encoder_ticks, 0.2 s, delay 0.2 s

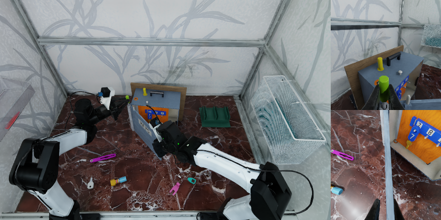R joints 47 80 57 -23 6 6, 283 -27 186, 57 44 -70, 61 -79 0, 14. L joints -8 96 53 47 43 -2, 442 118 277, 61 -79 3, -79 -61 -1, 13. Camera -151 -43 902, 65 -2 -76, -1 -100 2
2579,2958,2702,1792,2115,2114,14,1955,3146,2650,2580,2541,2024,13

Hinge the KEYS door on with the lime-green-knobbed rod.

2579,2958,2702,1792,2115,2114,14,1953,3166,2622,2593,2535,2035,8
